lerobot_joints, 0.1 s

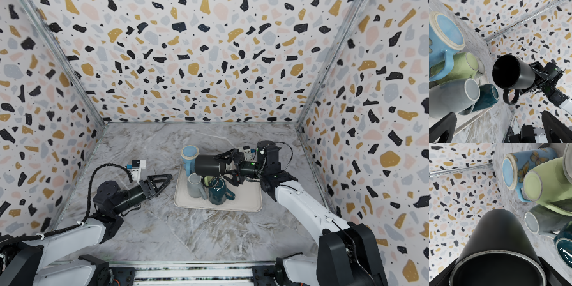R joints 13 78 47 1 -52 76, 321 -91 208, 34 88 -32, -27 -24 -93, 80. L joints -19 73 16 54 39 -63, 278 99 181, 54 -84 -4, -32 -25 91, 95. Camera -59 -55 792, 64 -2 -77, -1 -100 2
{"right_j1.pos": 13.5, "right_j2.pos": 78.4, "right_j3.pos": 47.2, "right_j4.pos": 1.1, "right_j5.pos": -51.6, "right_j6.pos": 76.1, "right_grip.pos": 85, "left_j1.pos": -18.9, "left_j2.pos": 73.3, "left_j3.pos": 15.6, "left_j4.pos": 53.9, "left_j5.pos": 38.5, "left_j6.pos": -63.1, "left_grip.pos": 100}

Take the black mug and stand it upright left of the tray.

{"right_j1.pos": 14.4, "right_j2.pos": 83.5, "right_j3.pos": 43.7, "right_j4.pos": 29.6, "right_j5.pos": -62.3, "right_j6.pos": 85.0, "right_grip.pos": 42, "left_j1.pos": -20.4, "left_j2.pos": 78.6, "left_j3.pos": 17.4, "left_j4.pos": 65.1, "left_j5.pos": 44.2, "left_j6.pos": -71.2, "left_grip.pos": 100}
